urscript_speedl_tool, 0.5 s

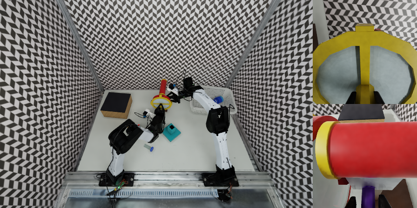R 80 720 622, -88 47 8, 11 2 99, 28. L 31 715 545, 12 -1 99, -10 -100 0, 22. Camera 881, 0 79 62, 100 0 0

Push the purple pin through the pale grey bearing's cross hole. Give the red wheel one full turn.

speedl(in_tool([-0.010, -0.006, -0.108, -0.04, -0.01, 0.08]), a=5) # right
rq_move(175) # right
speedl(in_tool([0.000, 0.000, 0.000, 0.00, 0.00, 0.00]), a=5) # left
rq_move(255) # left
